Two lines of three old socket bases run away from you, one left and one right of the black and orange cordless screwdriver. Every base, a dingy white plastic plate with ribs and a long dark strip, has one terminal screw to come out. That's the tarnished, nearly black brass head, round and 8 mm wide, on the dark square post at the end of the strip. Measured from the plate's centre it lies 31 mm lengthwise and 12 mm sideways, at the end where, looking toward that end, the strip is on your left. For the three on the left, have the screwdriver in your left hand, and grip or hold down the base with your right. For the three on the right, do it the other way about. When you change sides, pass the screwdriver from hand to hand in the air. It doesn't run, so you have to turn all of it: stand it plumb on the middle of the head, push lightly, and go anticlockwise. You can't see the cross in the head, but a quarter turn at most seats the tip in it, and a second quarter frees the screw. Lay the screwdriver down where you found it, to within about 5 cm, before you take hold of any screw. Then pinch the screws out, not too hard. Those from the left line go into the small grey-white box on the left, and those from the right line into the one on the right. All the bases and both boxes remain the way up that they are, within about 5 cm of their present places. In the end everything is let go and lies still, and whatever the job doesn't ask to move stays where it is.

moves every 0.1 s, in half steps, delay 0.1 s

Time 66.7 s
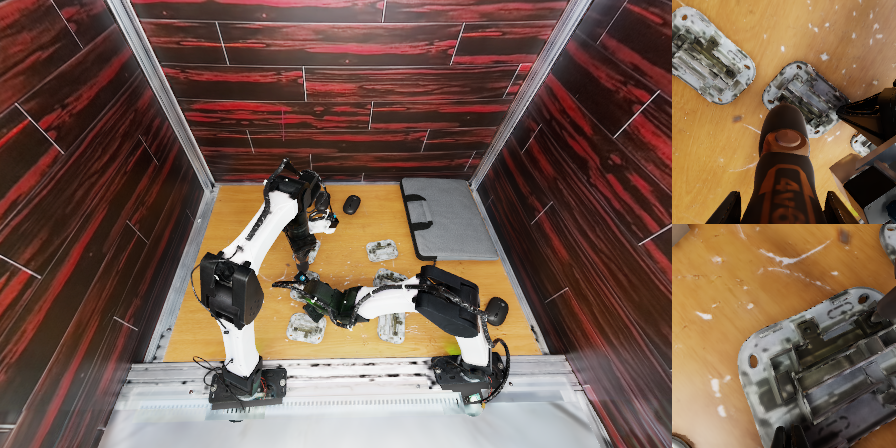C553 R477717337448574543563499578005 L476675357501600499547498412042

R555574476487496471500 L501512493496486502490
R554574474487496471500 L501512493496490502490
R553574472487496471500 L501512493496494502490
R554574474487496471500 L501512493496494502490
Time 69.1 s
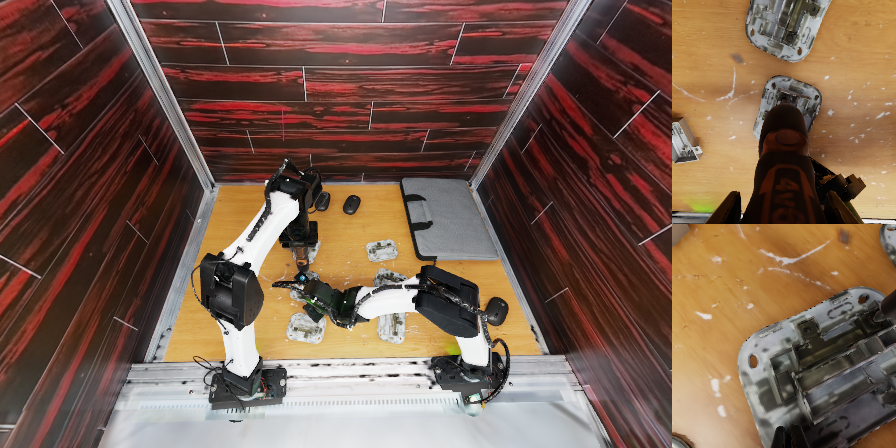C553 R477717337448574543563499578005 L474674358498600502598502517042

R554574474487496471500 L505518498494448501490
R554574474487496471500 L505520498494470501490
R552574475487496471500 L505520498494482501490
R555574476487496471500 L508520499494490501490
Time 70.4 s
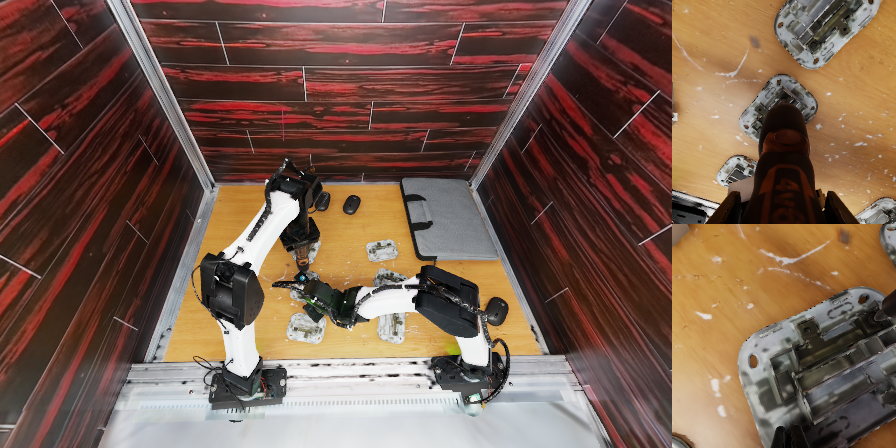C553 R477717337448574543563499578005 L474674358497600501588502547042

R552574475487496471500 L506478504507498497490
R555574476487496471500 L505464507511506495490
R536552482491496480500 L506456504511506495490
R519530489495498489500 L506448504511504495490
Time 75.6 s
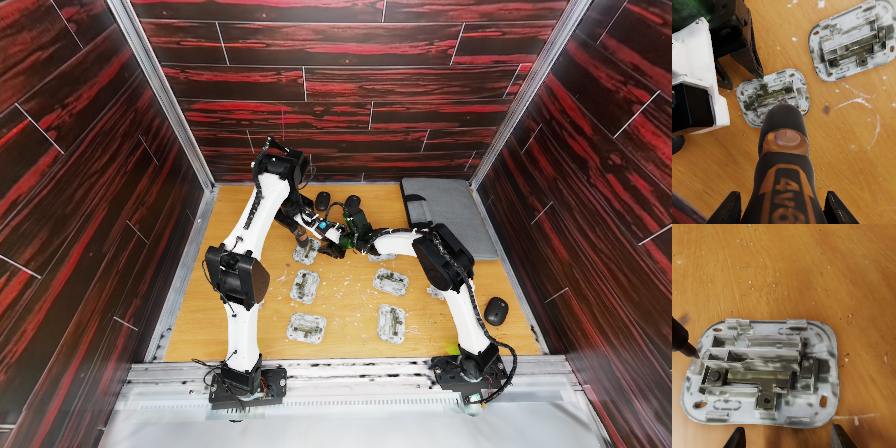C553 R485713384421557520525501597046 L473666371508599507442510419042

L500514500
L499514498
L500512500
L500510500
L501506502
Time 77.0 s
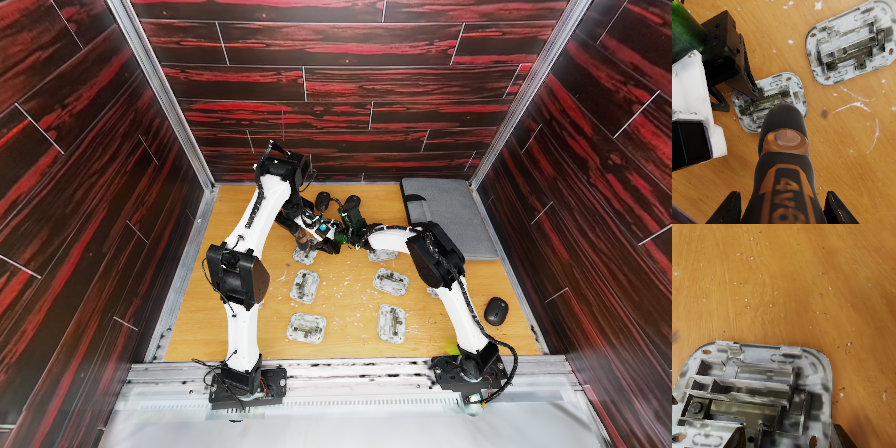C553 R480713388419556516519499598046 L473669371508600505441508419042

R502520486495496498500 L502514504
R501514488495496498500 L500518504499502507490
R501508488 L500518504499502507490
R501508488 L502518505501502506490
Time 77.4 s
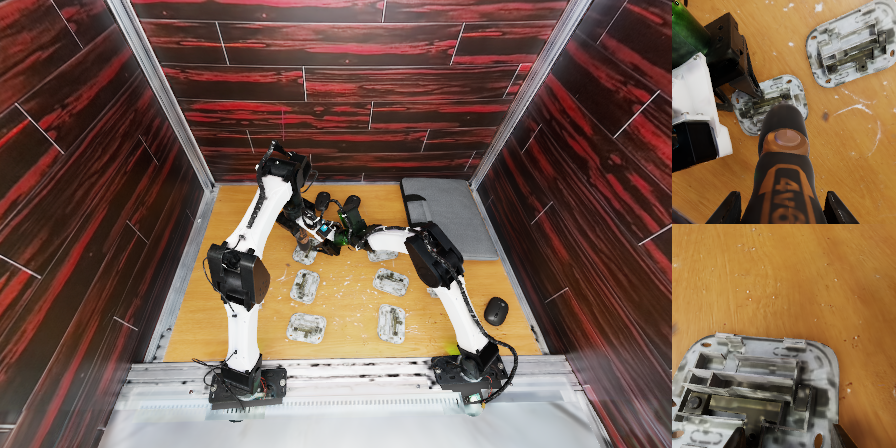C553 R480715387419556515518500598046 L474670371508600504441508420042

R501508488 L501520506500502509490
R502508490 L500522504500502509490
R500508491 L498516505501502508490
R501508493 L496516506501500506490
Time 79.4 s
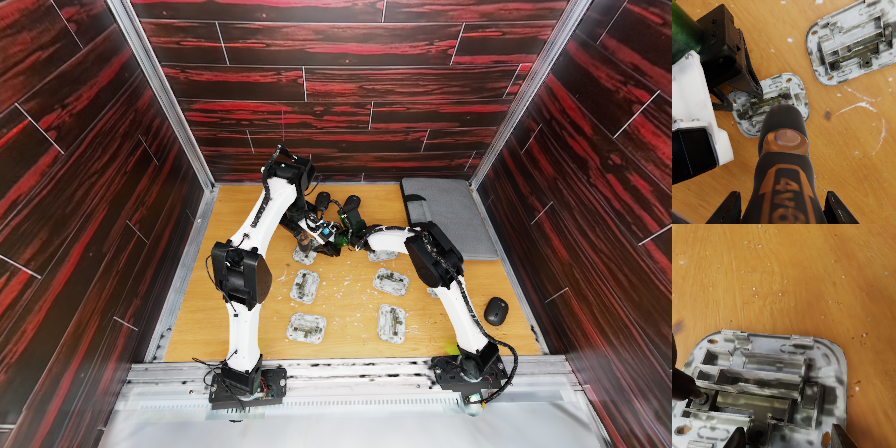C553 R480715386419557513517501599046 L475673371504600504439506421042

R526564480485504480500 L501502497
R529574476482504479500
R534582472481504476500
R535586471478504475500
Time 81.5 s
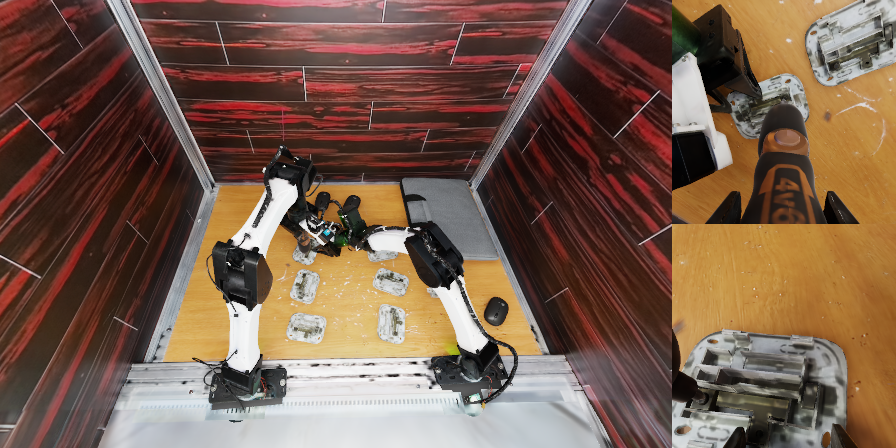C553 R480715386419557513517501599046 L475674371503600504439505421042

R544608461473506468500 L501500502
R544608461473506468500 L501502502498500501490
R544608461473506468500 L501504502
R544608461473506468500 L502508504
R544608461473506468500 L502510504496500502490
R544608461473506468500 L502514504
R544608461473506468500 L502514504
R544608461473506468500 L502516504
R544608461473506468500 L502518504495500502490
R544608461473506468500 L502520504495500502490
R544608461473506468500 L502526504493500503490
R544608461473506468500 L501530502490500502490
R544608461473506468500 L501530502490500502490
R544608461473506468500 L500532500491500504490
R544608461473506468500 L499532498489500505490
R544608461473506468500 L499532498489500505490
R544608461473506468500 L499532498489500505490
R544608461473506468500 L499532498489500505490
R544608461473506468500 L499532498489500505490
R544608461473506468500 L499532498491500504490
R544608461473506468500 L499530498490500502490
R544608461473506468500 L499530498490498502490
R544608461473506468500 L499530498490498502490
R544608461473506468500 L499530498489452500490
R544608461473506468500 L499530498488404499490
R544606461473506468500 L499530498488366497490
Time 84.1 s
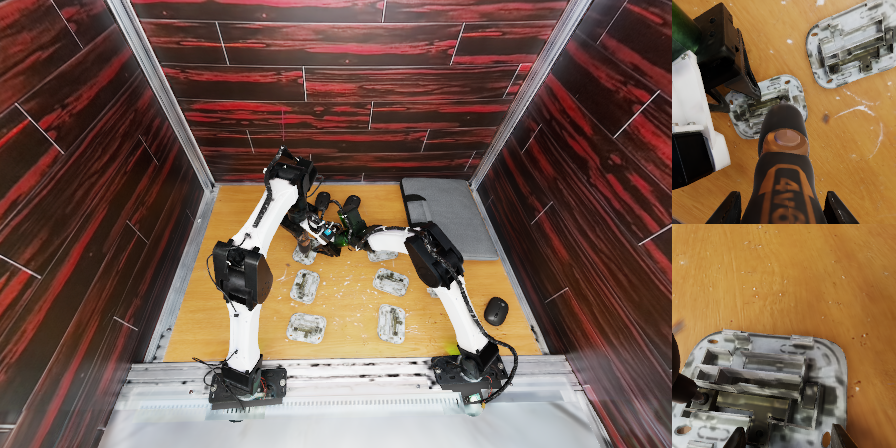C553 R480715386419557513517501599046 L475674371503600504451505413042

R544608461473506468500 L499530498487344495490
R544608461473506468500 L498528496489334494490
R544608461473506468500 L500500500500500500490
R544608461473506468500 L500500500500500500490
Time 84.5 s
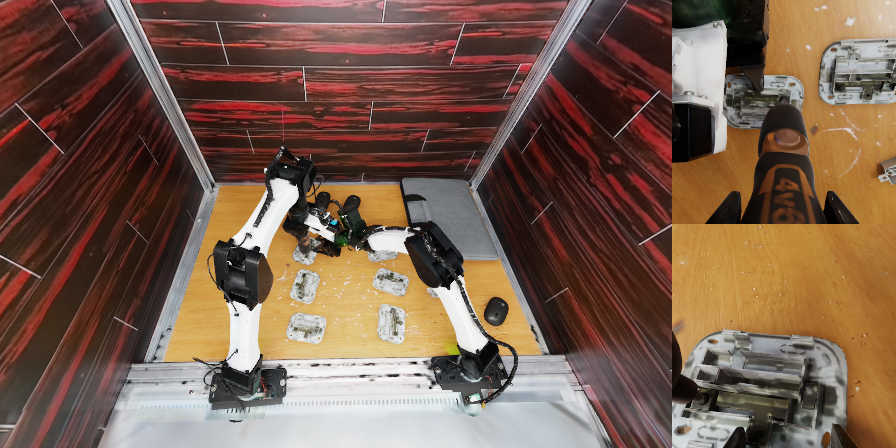C553 R480715386419557513517501599046 L475675372503600504482505402042

R544606461473506468500 L500500500501520502490
R544608461473506468500 L500500500500506500490
R544608461473506468500
R544606461473506468500
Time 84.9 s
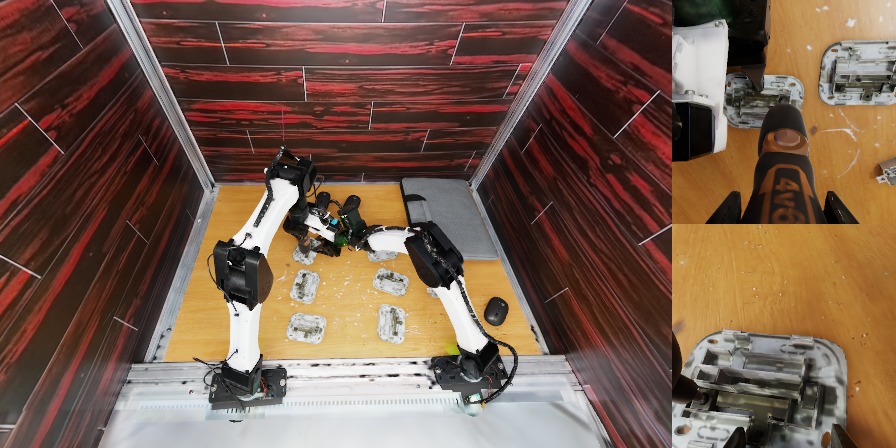C553 R480715386419557513517501599046 L475675372503600504473505404042

R544608461473506468500 L500504500
R544608461473506468500 L500506500
R544608461473506468500 L499512498496502502490
R544608461473506468500 L499516498
R544606461473506468500 L499516498494458501490
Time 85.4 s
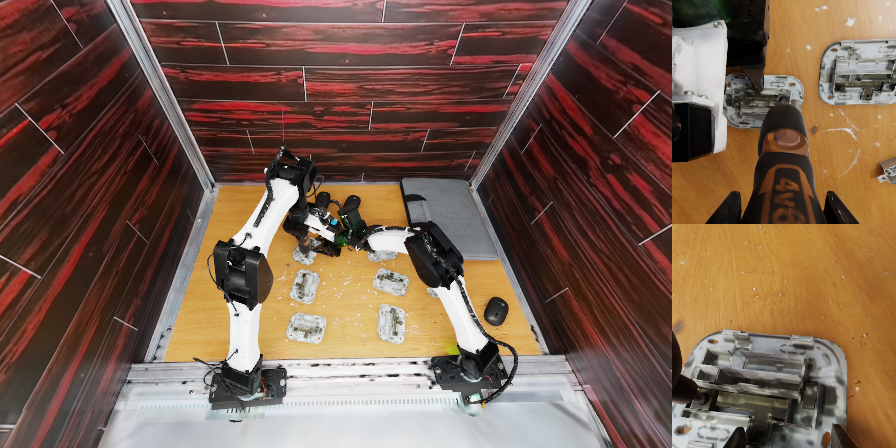C553 R480715386419557513517501599046 L475675372503600504473505404042

R544606461473506468500 L499516498494416496490
R544608461473506468500 L499516498493380494490
R544608461473506468500 L499516498492362492490
R544608461473506468500 L498516496493392494490
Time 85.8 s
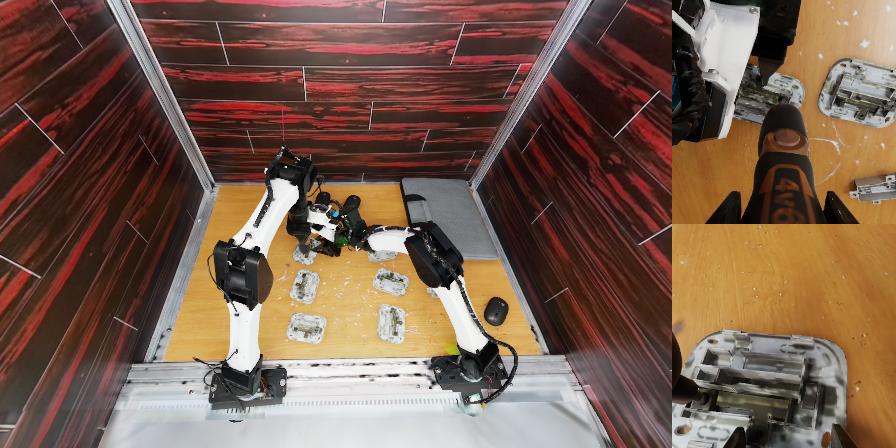C553 R480715386419557513517501599046 L476675372503600505515505401042

R544608461473506468500 L498516496494430496490
R544606461473506468500 L499516494495462498490
R544608461473506468500 L499516494494478501490
R544608461473506468500 L499516492494486501490
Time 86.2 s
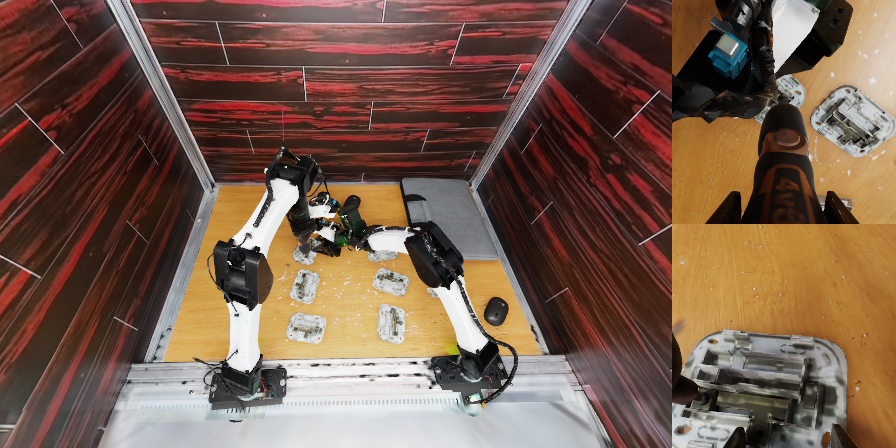C553 R480715386419557513517501599046 L476675373503600506541504409042

R544606461473506468500 L499516494494492501490
R544608461473506468500 L499516494496494500490
R544608461473506468500 L499516494496494500490
R544608461473506468500 L499516494495464498490
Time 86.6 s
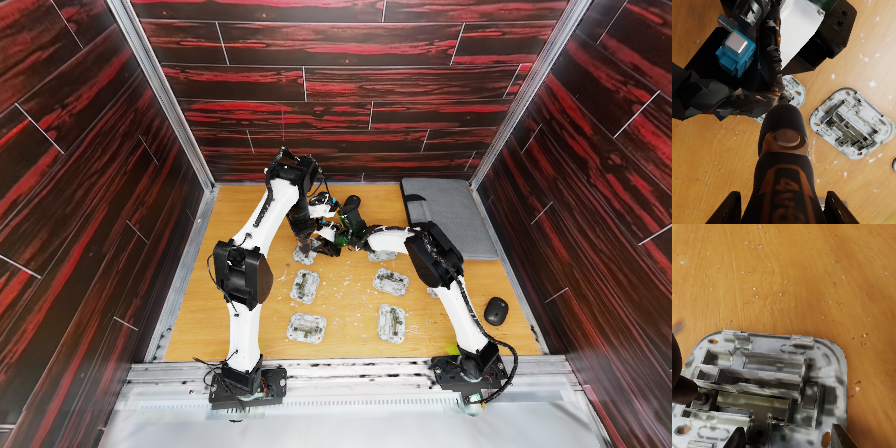C553 R480715386419557513517501599046 L476675373503600506543504410042

R544606461473506468500 L500516496494432496490
R544608461473506468500 L499516494493406494490
R544608461473506468500 L499516494493392494490
R544608461473506468500 L501516493493386494490
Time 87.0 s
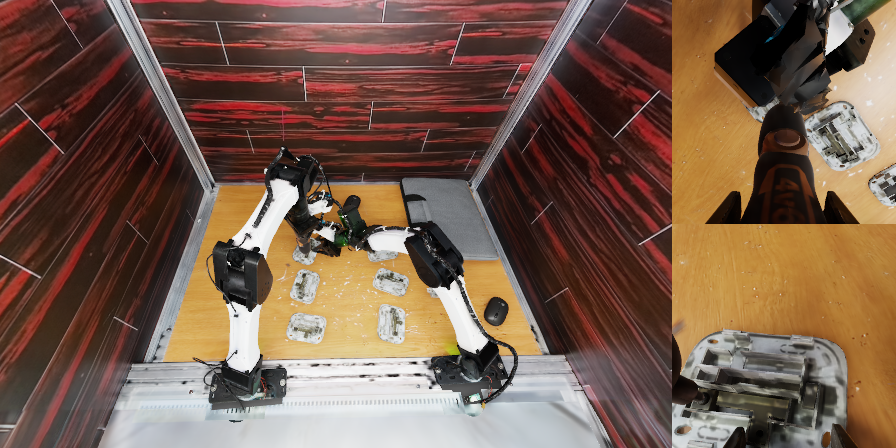C553 R480715386419557513517501599046 L475675373503600507572503430042

R544608461473506468500 L501516493492382492490
R544608461473506468500 L500516491491414495490
R544608461473506468500 L500518491492444497490
R544608461473506468500 L501518493492470497490
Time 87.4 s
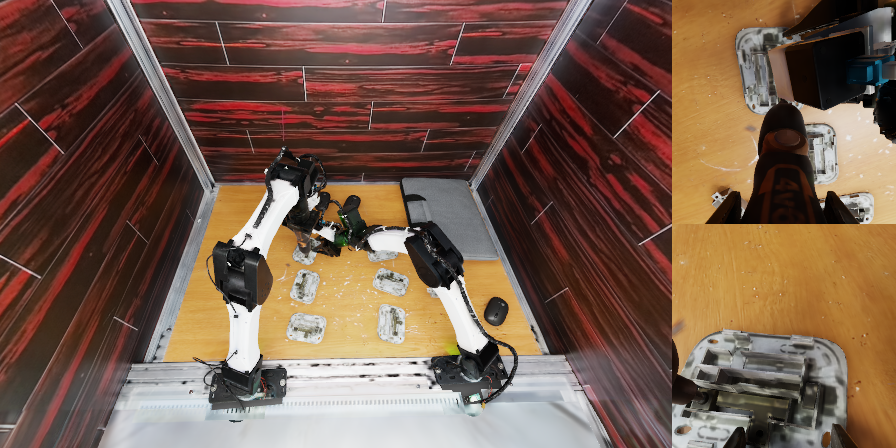C553 R480715386419557513517501599046 L475674373502600508595501467042

R544606461473506468500 L504518494493484499490
R544606461473506468500 L504518494493490499490
R544606461473506468500 L504518494493494499490
R544608461473506468500 L504518494493494499490
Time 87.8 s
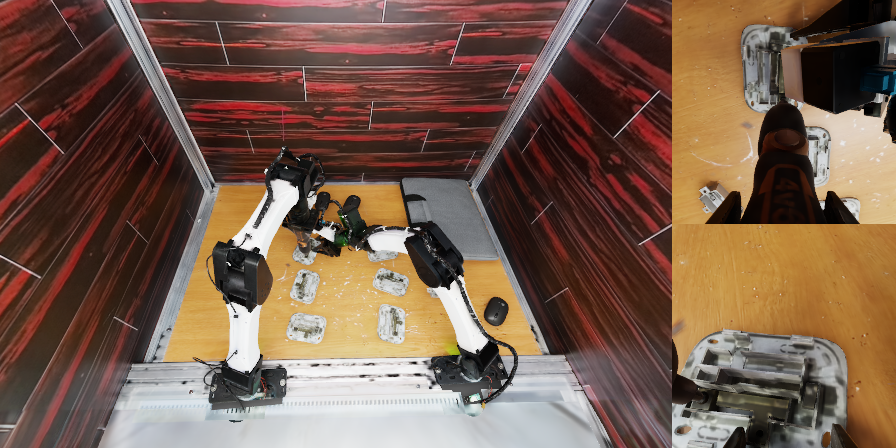C553 R480715386419557513517501599046 L475674373502600509596501473042

R544606461473506468500 L504518494493496499490
R544606461473506468500 L504518494492462497490
R544606461473506468500 L504518494493428494490
R544608461473506468500 L504518494492398492490
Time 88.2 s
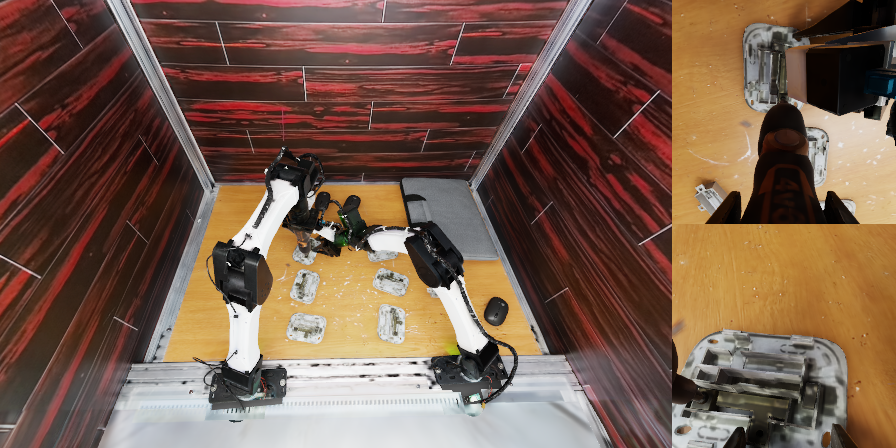C553 R480715386419557513517501599046 L475674374502600509599500484042

R544608461473506468500 L504520494492384492490
R544608461473506468500 L504520494491412495490
R544608461473506468500 L504522494491444495490
R544608461473506468500 L505522496492470497490
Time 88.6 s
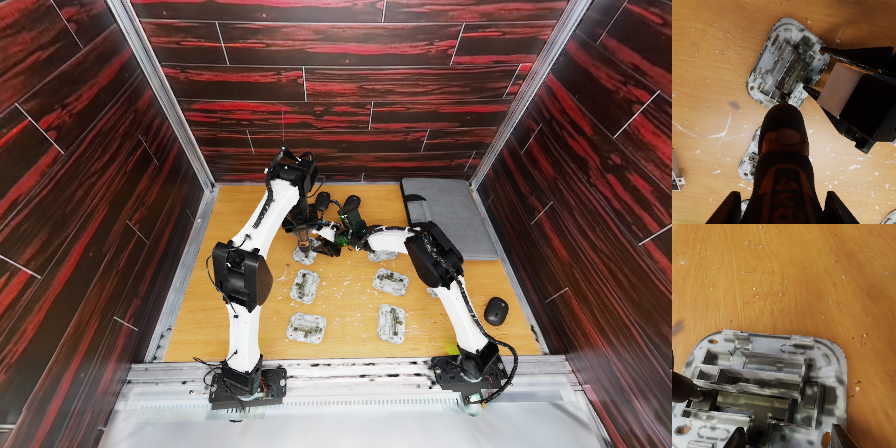C553 R480715386419557513517501599046 L474674373500600510596497527042

R544608461473506468500 L505522498493484499490
R544606461473506468500 L505522496493492499490
R544608461473506468500 L505522496493496499490
R544606461473506468500 L505522496493498499490
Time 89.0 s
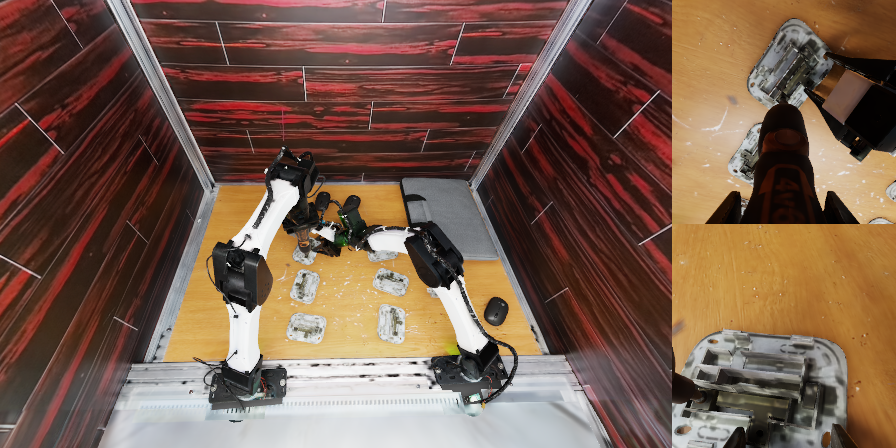C553 R480715386419557513517501599046 L474674373500600510594497533042

R544608461473506468500 L505522496491498500490
R544608461473506468500 L505522496492466497490
R544608461473506468500 L505522496491434495490
R544608461473506468500 L506506499498446495490
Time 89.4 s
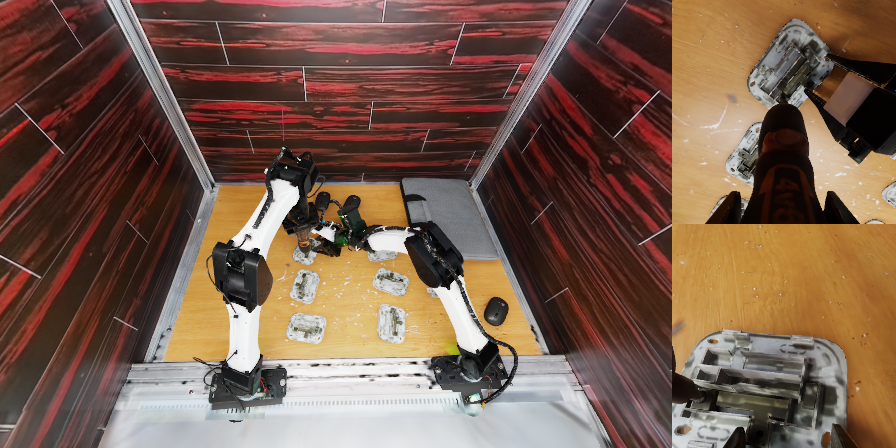C553 R480715386419557513517501599046 L474674373500600510590496543042

R544606461473506468500 L505488502502470495490
R544606461473506468500 L506472504509492496490
R544608461473506468500 L505456507514504496490
R533582470481504476500 L504448505514506496490
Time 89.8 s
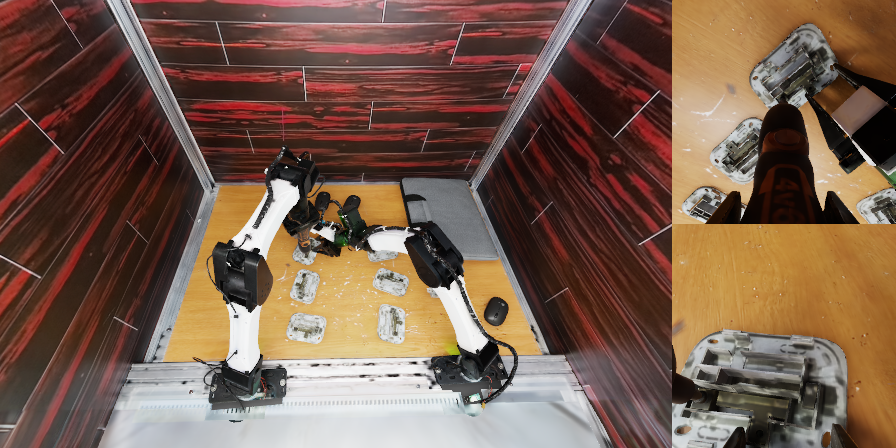C553 R480715386419557513517501599046 L474674373499600510584495553042

R520554480486502484500 L505442502515506494490
R521552482486502484500 L506442504515504494490
R509526491494502492500 L503440503515504494490
R500500500499500498500 L503434501515502494490
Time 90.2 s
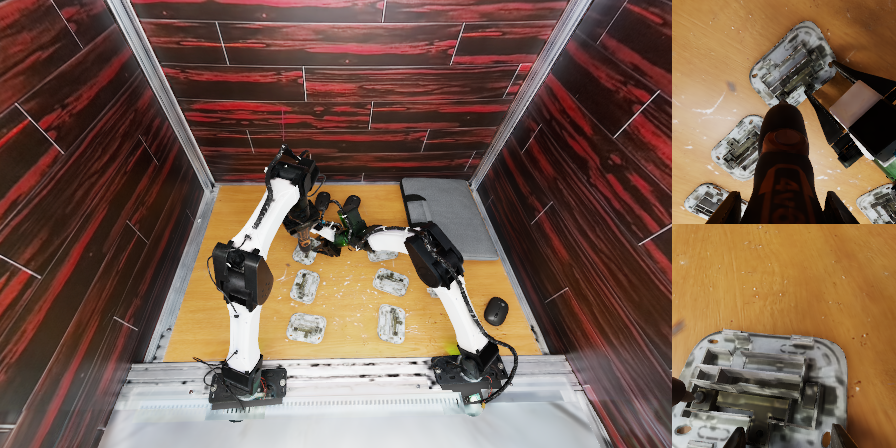C553 R480715386419556513517501599046 L474672373500600509585495553042

R500500500499500498500 L503440503515502494490
R502484499 L501442502515502494490
R502466499 L500446500514502496490
R515462494501502497500 L501448502515502495490
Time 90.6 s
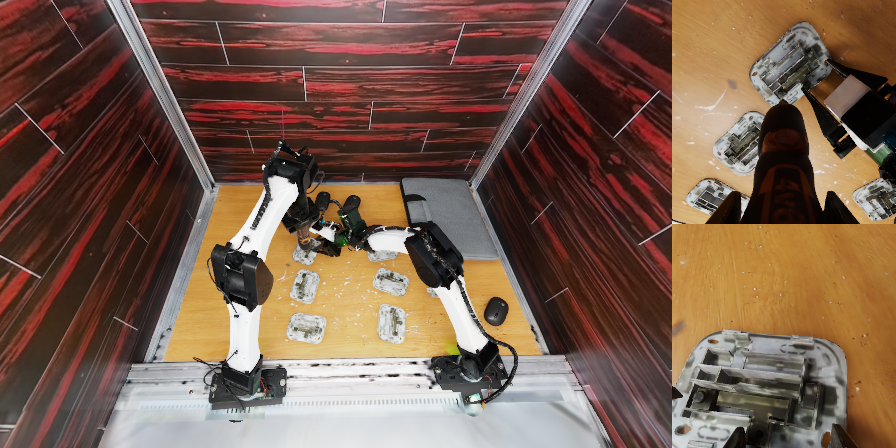C553 R480715386419557513517501599046 L474669372500599510585494552042

R528458490 L502450505515502495490
R554450485504504500500 L502456505515502495490
R571434488511506504500 L502456505515502495490
R555432500511506506500 L503456507515502495490
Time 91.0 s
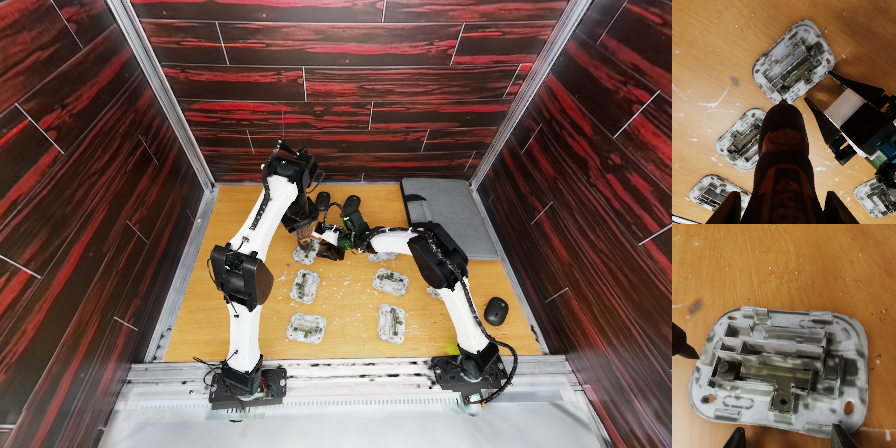C553 R487717380422561510517505598046 L474668372500600510585494553042

R552418510517506510500 L502456505515502495490
R553414507521504513500 L502460505514502496490
R569414493520504511500 L499468503512502497490
R544418500520502511500 L498474501507502497490
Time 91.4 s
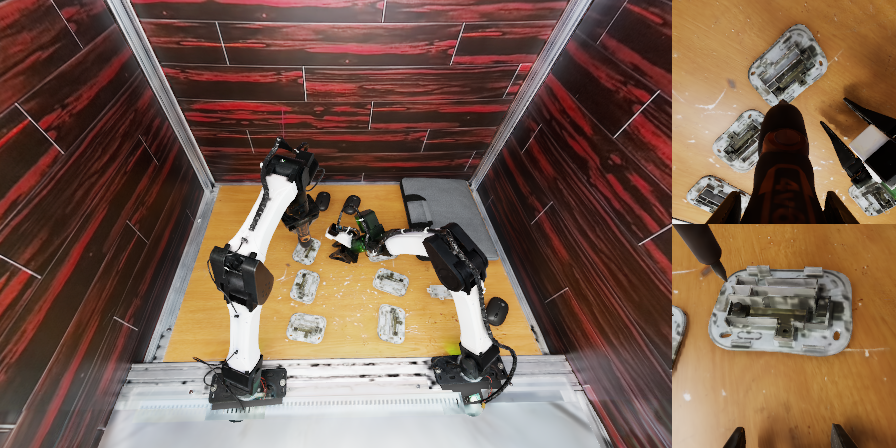C553 R499714377423562514520504598046 L474665373501599513585492552042

R543416503523504512500 L497480499507502497490
R551418497523506512500 L497480499505500498490
R564424487522506510500 L497486499
R559416480527510512500 L505488496503504497490
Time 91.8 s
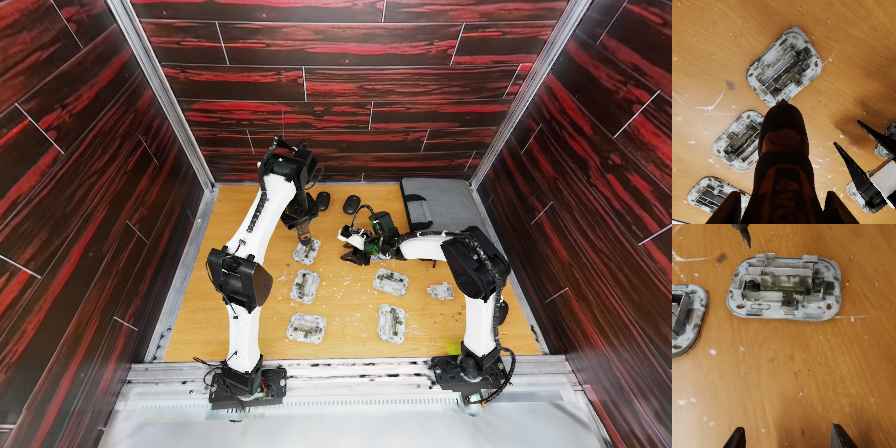C553 R508709373423561518523500597046 L474663372502599516586490551042

R557412479532512512500 L512490493502510495490
R544420481531512510500 L514490492502512495490
R536420478537518510508 L524488485504520489490
R532422473542524510508 L535488480505528487490
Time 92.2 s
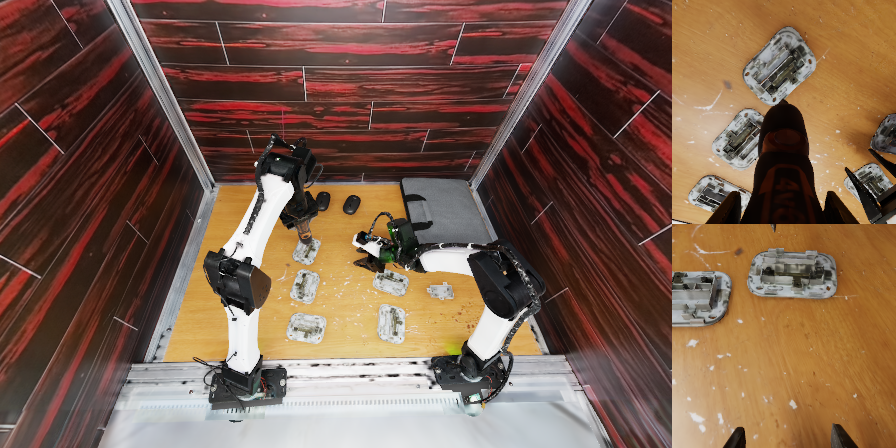C553 R517703367422557526527492596050 L475660371505598518588487547042

R525430473536524508505 L535494480505528487490
R514424472540528511513 L542500481506532484490
R512418473545536513512 L547508483507536482490
R513430479538534512506 L542512490506530484490
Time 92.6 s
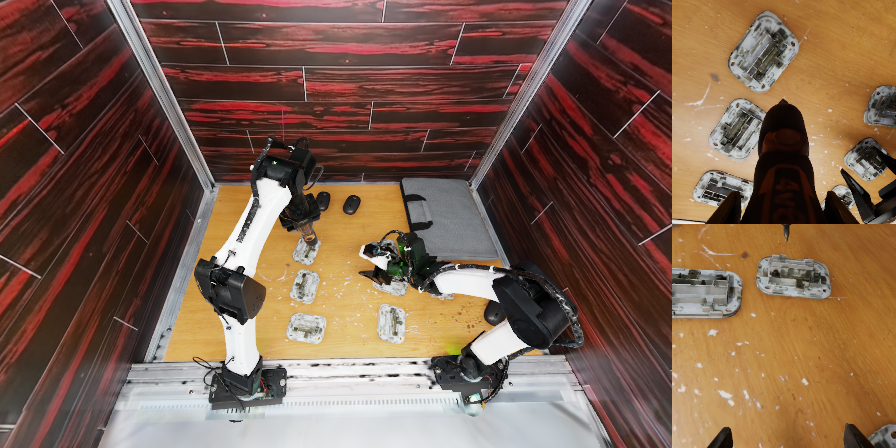C553 R521699356425553540533479592066 L479658366513597519592481533042

R507428486541538515500 L549512492508534483490
R499426494547544517500 L553514492511538480490
R493434490546544515500 L560518487512544477490
R494432501543546518500 L564520481510546474490
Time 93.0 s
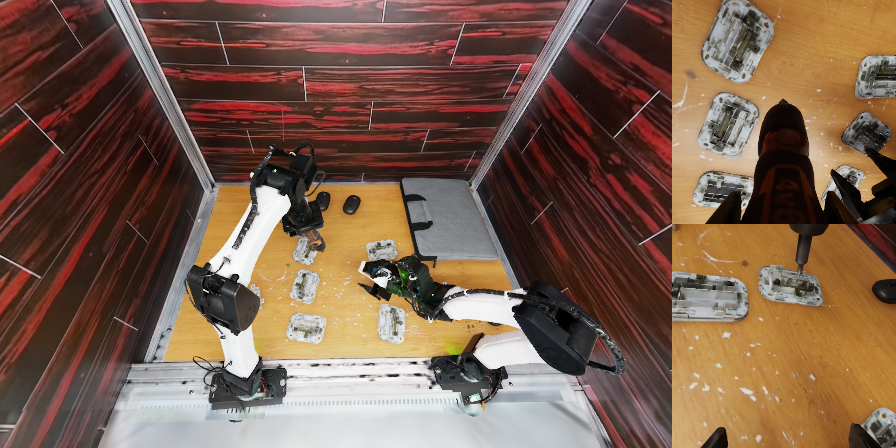C553 R519697346429546553540464584066 L484659362522596518595475517042

R496430526540544522500 L567524484514548472490
R497438534532540523500 L569530487514548472490
R504450533523532518500 L557524497511538475490
R506450528517524519500 L555522500511532475490
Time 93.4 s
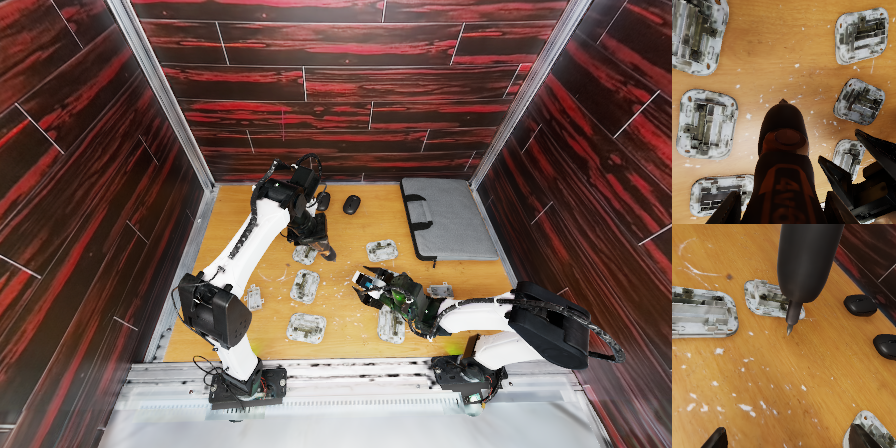C553 R517694347436537567550454573066 L490664357534593514594466496042

R506448524513518519500 L550520504512528477490
R504454520510514517500 L548520499510526478490
R502460514509512516500 L545516498508524479490
R502460514507510516500 L544512500506522480490
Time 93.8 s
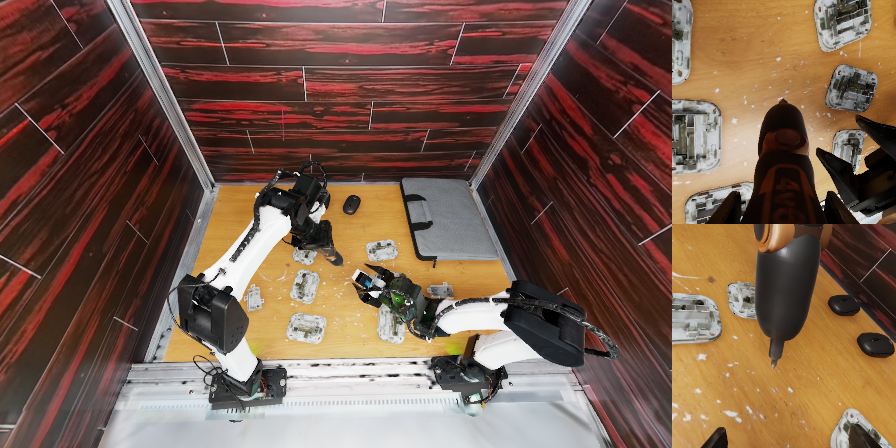C553 R518692349438533571555452569066 L493667355540591513591462485042

R500466511506508515500 L539510500507520482490
R501474506505504511500 L539510500505518482490
R500480504503502507500 L538512496505518482490
R499486503 L538512496504516483490
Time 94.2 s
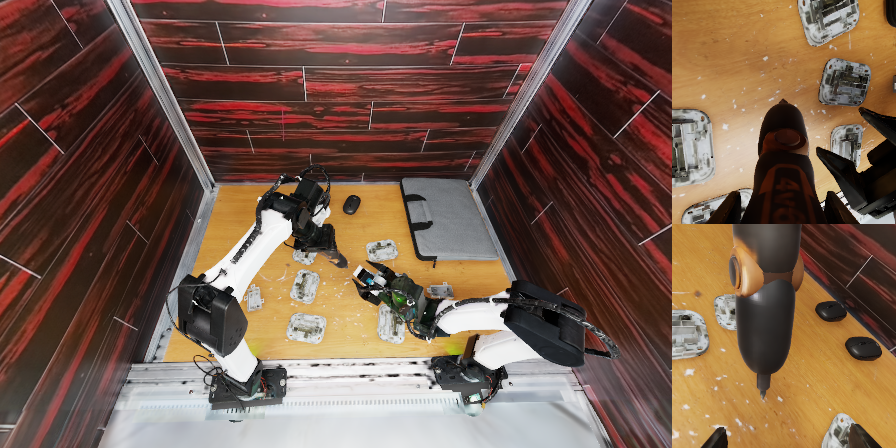C553 R518689350439528574559454566066 L496669354543589512589460478042

R500492500 L532508499524552490490
R500496500 L529502502544586496490
L528500503559614500490
L526500504567628503490
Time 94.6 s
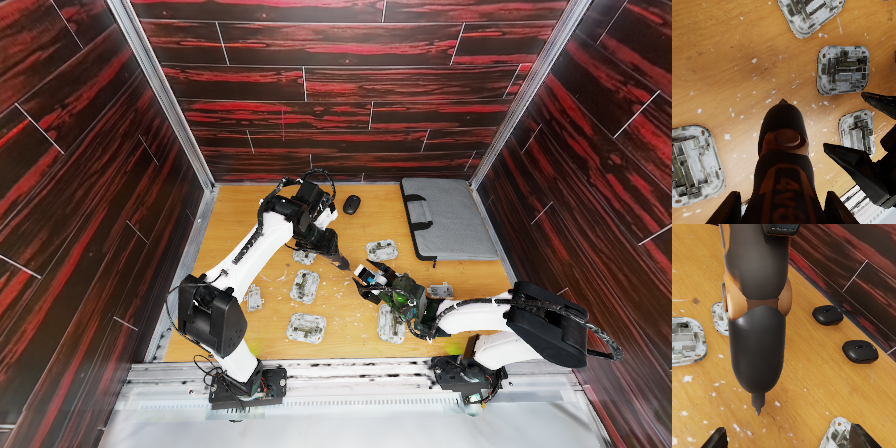C553 R518687350439527574560454566066 L497670354545589511579467448042

L525502502572634505490
L525502502574638504490
L525502502575640506490
L525500502575640506490
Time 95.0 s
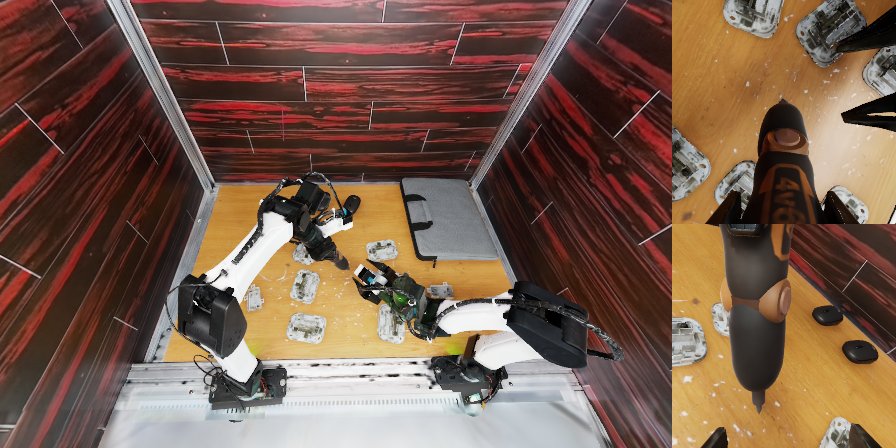C553 R518687350439527574560454566066 L497670353545589510531496405042

L523500503575640506490
L523500503575640506490
L524500500554604503490
L524500500533566496490
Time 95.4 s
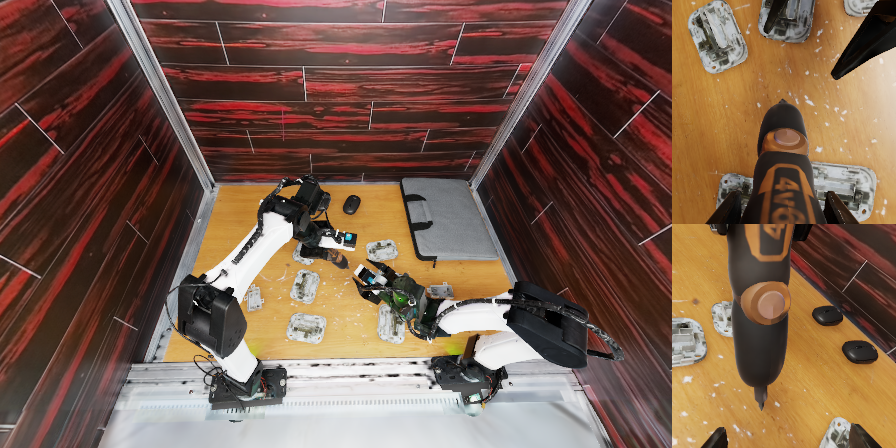C553 R518687350439527574560454566066 L497670353544589510468526409042

L522500501516536491490
L522500501509520490490
L522500501503514488490
L522500501501510487490
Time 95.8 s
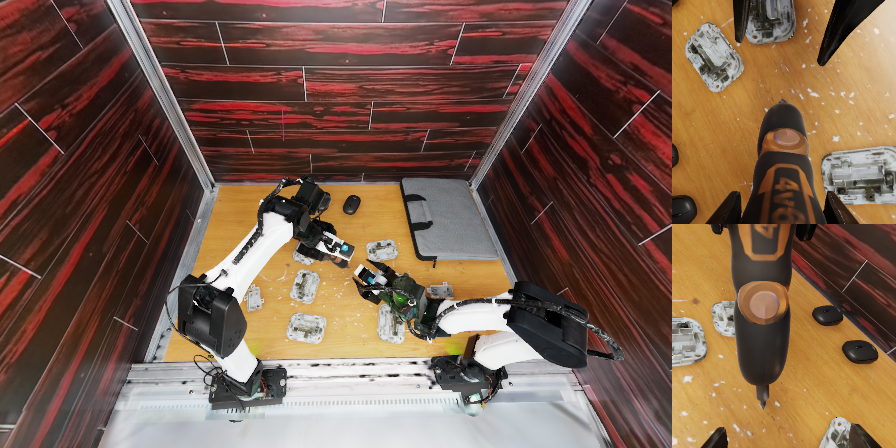C553 R518687350439527574560454566066 L497670353544589511456532416042

L522502499499506487490
L517502499498504490490
L511504500498500495490
L506502499
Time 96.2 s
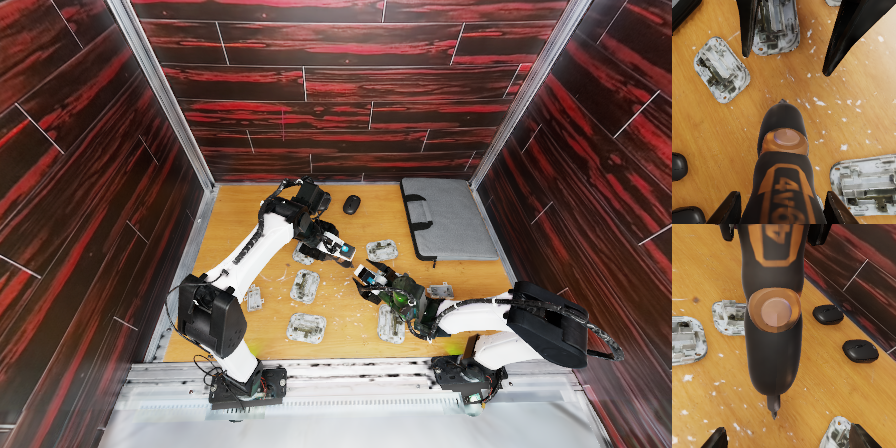C553 R518688350439527574560454566066 L499670353549587510455535418042

hold
hold
hold
hold
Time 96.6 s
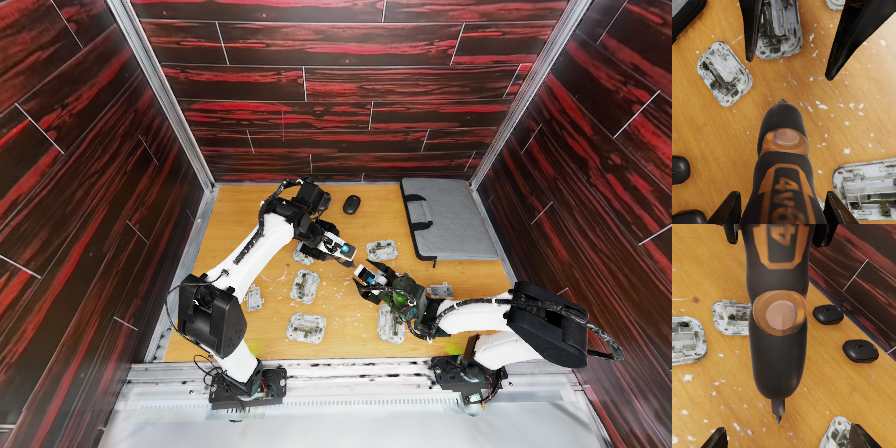C553 R518688350439527574560454566066 L499670353549586510455535418042

R487504510
R476508519499500503500
R464512531
R461514535
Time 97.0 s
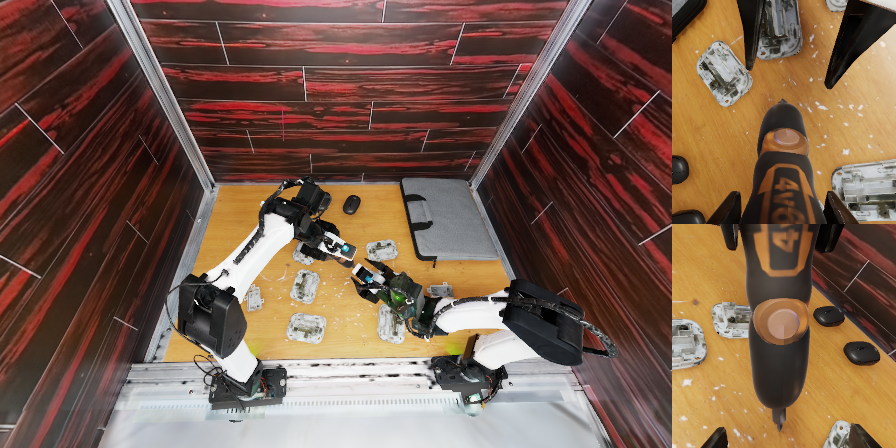C553 R515689352439528574559454566066 L499670353549586510456535417042

R464510533500500504500
R468506527501500506500
R474506520501500506500
R479506516
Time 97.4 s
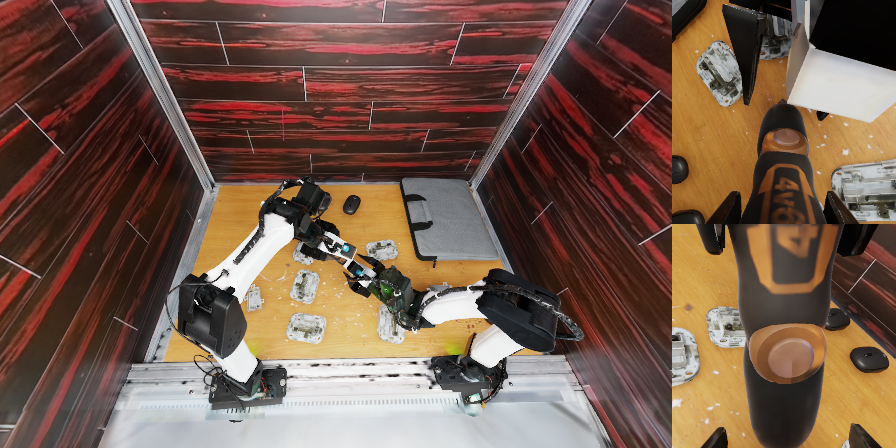C553 R511690357439528574560455566066 L499670353549586510456535417042

R483506516
R483506516
R483508516
R483510516
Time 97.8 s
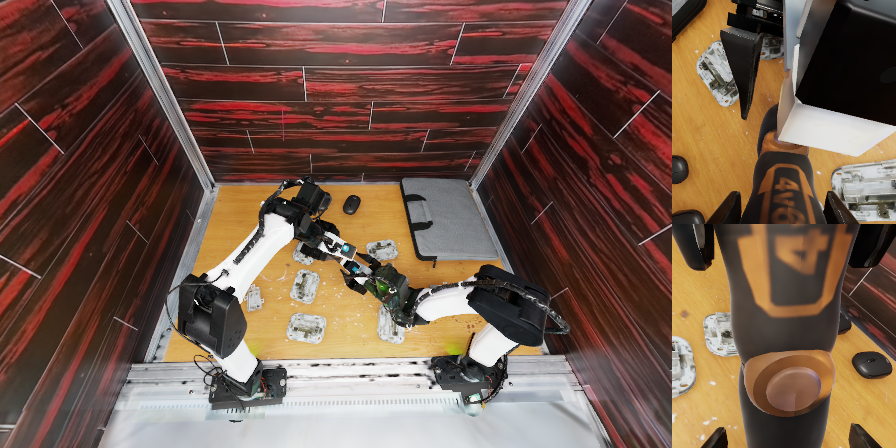C553 R508690359439527575560455566066 L499670353549586510456535417042

R488510512
R492508508
R495508502
R495508502
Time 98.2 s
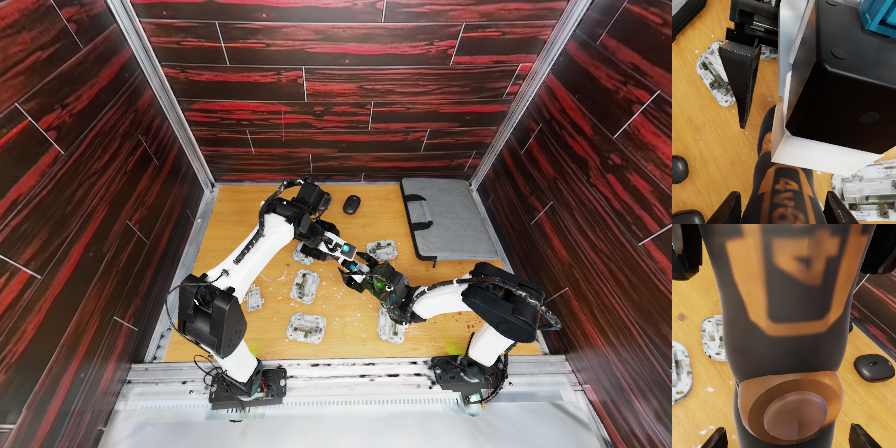C553 R507691360439527575561455566066 L499670353549586510456535417042

R495508502
R495508502
R496506502
hold
hold
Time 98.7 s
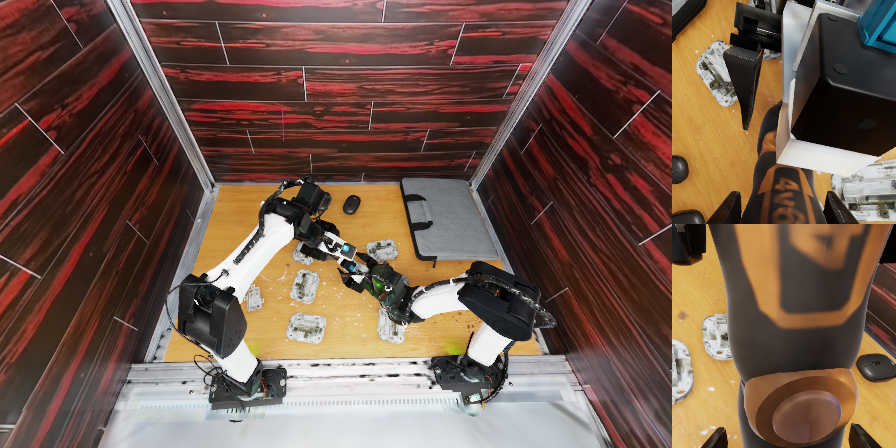C553 R507692360439527574560455566066 L499670353549586510456535417042

hold
R500502500499500503460
R500502500498500501460
R500502500498500501460
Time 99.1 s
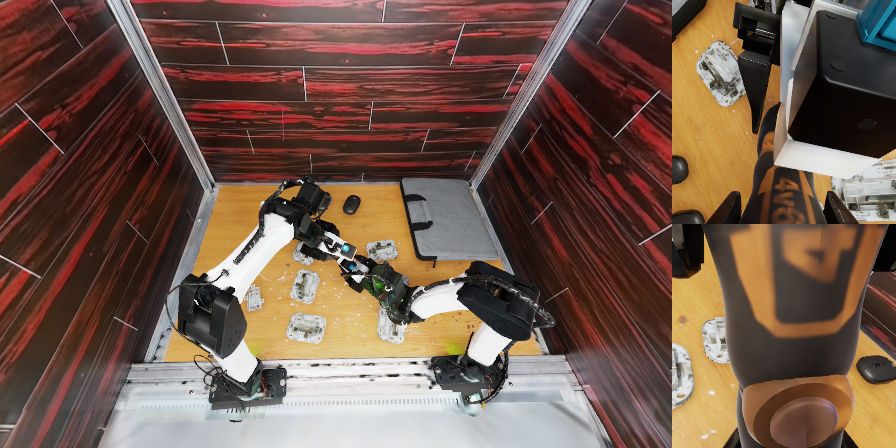C553 R506691360438526574561456566040 L499670353549586510456535417042

R503502501498500501462
R502502499498500501462
R503502501498500501462
hold
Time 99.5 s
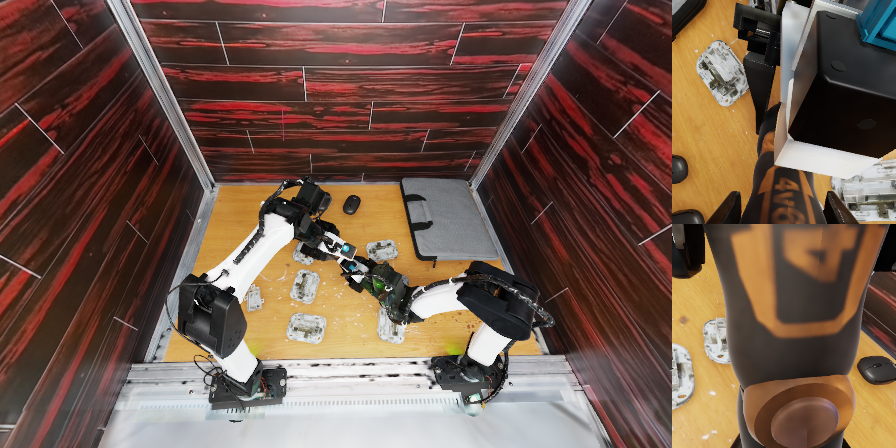C553 R506691360438526574561456566040 L499670353549586510456534417042

hold
hold
hold
L500500500500502500522
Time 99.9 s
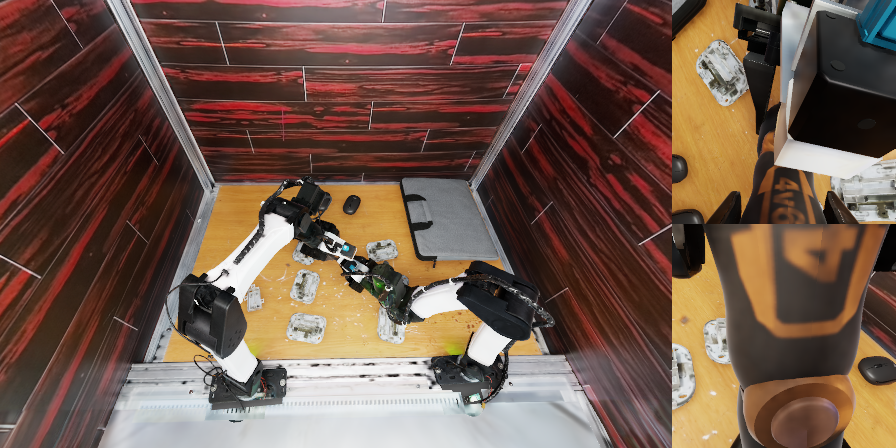C553 R506691360438526574561456567040 L499670353549586510456534417042

L500500500500502500522
L500500500500502500520
R496482500506500504490
R488460503512500512490
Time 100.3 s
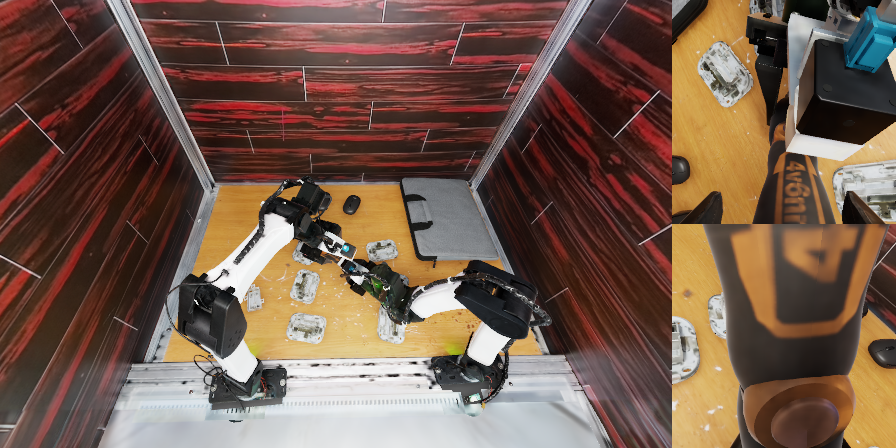C553 R509698360440535572558457569040 L500670353550586510455535418062

R487452506513500514490
R488454507513500514490
R490456507512500512490 L485482496
R492462506511500510490 L475462493
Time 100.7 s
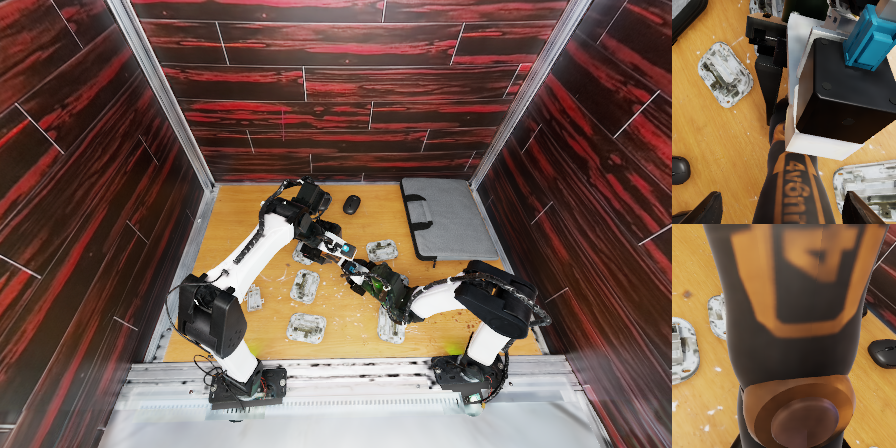C553 R508696360439532573559457568040 L500669353550586510455535418062

R493470505508500508490 L462440488496500500500
R495476502505500507490 L452428484493498499500
R496484502 L450436481491498500500
R497490499498496505490 L458448479485498496500
